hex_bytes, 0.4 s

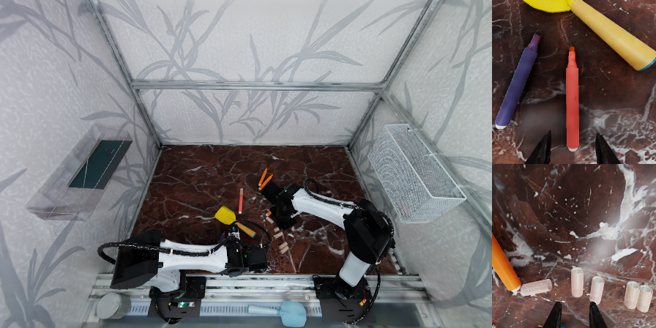R 151 832 341, 0 100 1, 49 1 -87, 26. L -35 836 219, -3 91 42, 100 0 8, 41. Camera 884, 1 78 63, 100 -1 0

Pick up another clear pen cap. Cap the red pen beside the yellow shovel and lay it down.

7DD806874800800800B9B81D7F686C8017FF7F88C7
